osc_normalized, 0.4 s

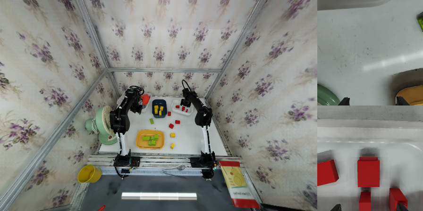R 537 -234 82, 31 -11 -94, -31 -95 1, 50. L 374 256 155, 0 -1 -100, -28 -96 1, 43. Camera -148 66 854, 66 -1 -75, 1 -100 2

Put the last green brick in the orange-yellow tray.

[-0.306, 0.164, 0.055, 0.021, 0.092, 0.086, -0.46, -0.025, -0.127, -0.075, 0.028, -0.067, 0.130, 0.03]
